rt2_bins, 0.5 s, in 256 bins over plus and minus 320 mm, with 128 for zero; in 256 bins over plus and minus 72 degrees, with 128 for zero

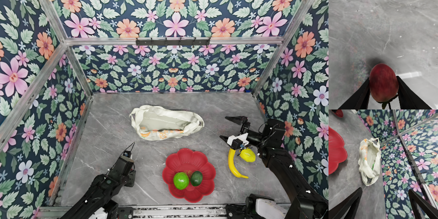R 303 -209 233, 56 81 -18, 46 -13 88, 94. L 174 242 33, 48 -7 -87, -16 -99 -1, 50. Camera -115 69 882, 63 -1 -78, -2 -100 0

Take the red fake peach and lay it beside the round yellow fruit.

0 128 128 128 128 128 128 0 143 103 160 120 123 105 136
